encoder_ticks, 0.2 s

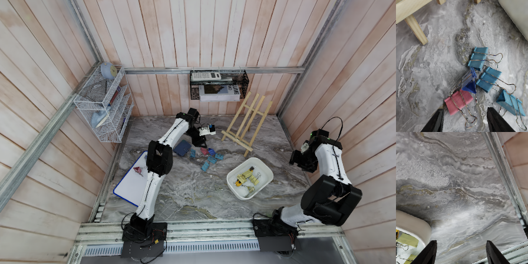R joints -30 85 71 -67 0 0, 248 -450 139, 13 -8 -99, -50 -86 0, 60. L joints -24 140 132 -71 35 58, 434 7 95, -8 -58 -81, -99 -3 12, 48. Camera -121 65 884, 63 -2 -78, -3 -100 0
1705,3011,2860,1282,2050,2044,60,1771,3644,3553,1245,2443,2713,48

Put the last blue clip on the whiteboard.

1705,3011,2860,1282,2050,2044,61,1744,3688,3528,1298,2445,2694,48
